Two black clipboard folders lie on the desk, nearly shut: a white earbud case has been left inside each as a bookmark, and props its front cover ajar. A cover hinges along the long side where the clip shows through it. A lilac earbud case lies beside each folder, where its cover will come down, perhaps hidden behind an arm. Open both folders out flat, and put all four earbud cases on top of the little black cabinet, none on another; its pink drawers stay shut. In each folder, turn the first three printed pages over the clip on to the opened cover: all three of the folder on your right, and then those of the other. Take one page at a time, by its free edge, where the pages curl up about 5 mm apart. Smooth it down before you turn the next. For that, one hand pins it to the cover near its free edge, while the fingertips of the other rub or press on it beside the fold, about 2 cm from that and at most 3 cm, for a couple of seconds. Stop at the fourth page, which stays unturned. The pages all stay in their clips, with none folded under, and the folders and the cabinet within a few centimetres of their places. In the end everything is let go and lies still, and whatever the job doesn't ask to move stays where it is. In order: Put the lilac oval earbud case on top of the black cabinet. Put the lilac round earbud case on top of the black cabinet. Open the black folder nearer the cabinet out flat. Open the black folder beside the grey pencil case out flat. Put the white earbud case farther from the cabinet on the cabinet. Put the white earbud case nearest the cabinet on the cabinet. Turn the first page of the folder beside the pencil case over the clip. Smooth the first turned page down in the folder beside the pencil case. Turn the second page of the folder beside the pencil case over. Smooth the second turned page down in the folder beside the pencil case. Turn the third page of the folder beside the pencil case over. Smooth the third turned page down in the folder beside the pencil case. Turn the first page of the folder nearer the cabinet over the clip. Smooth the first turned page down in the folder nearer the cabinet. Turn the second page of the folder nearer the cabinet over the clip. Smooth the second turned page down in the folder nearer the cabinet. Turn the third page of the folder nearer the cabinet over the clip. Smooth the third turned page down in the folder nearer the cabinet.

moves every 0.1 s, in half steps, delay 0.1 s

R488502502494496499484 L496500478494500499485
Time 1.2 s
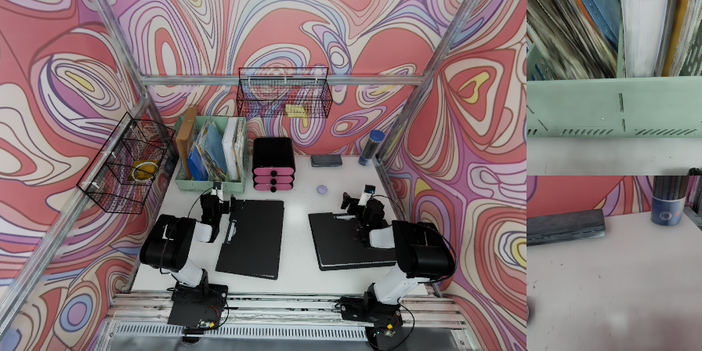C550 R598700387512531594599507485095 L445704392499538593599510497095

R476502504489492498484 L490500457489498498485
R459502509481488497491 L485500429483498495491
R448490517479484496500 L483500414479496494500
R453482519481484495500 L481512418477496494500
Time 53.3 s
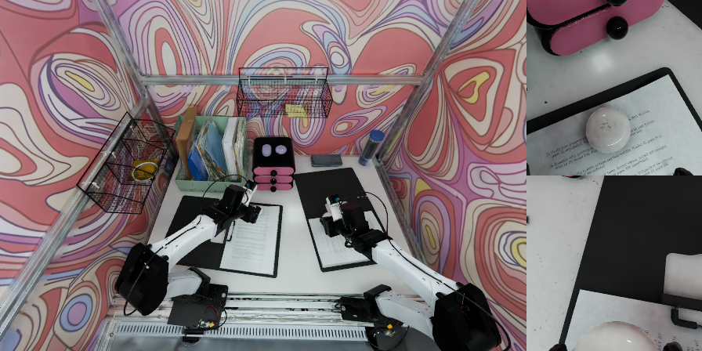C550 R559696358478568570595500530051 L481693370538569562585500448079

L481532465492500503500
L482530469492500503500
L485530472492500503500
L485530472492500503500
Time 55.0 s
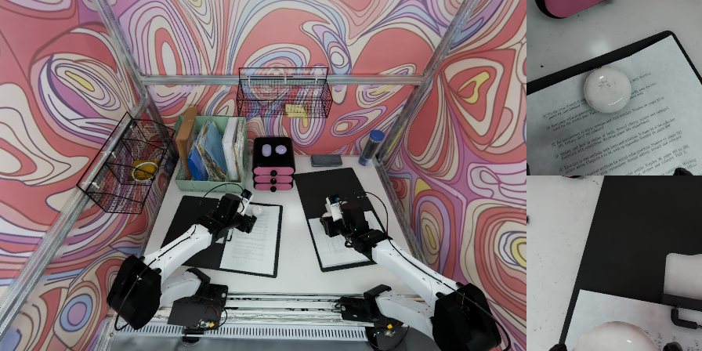C550 R559696358478568570595500530051 L477698363536572559585500448079

L509508515
L520516531502500498500
L532528553504498497500
L543528571509498494500
L544514573513500492500
L547502581518498489500
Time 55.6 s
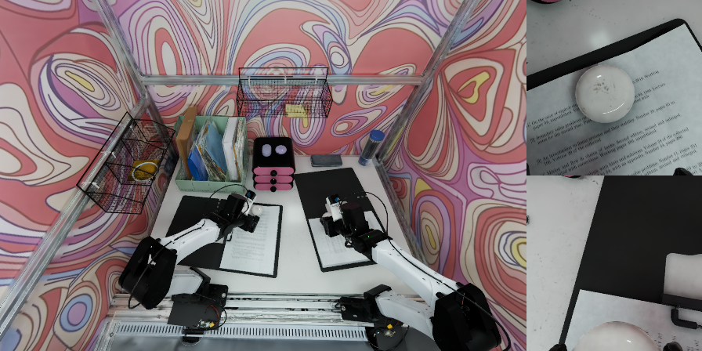C550 R559696358478568570595500530051 L480707367534576555585500447079

L550492585520498488500
L547492581520498488500
L536488565516498489500
L527494546515498491500
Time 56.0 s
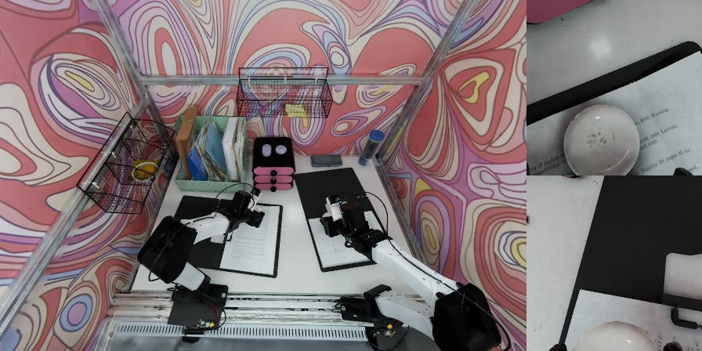C550 R559696358478568570595500530051 L485712375536574558585500447079

L519498537513498492500
L516506532511498494500
L512512524507498495500
L509510519507498495500
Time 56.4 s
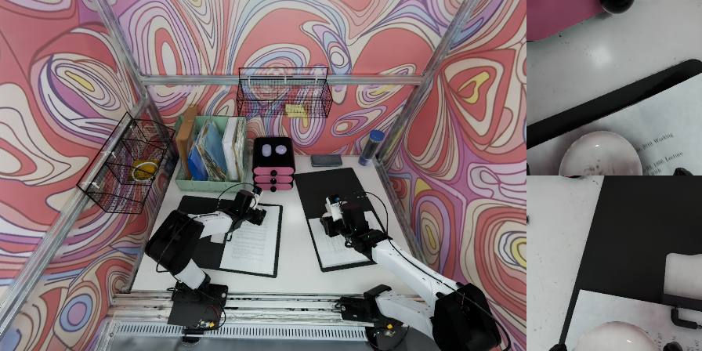C550 R559696358478568570595500530051 L487713379537570560585500447079

L506512513506498497500
L504516511
L504520509
L504522509
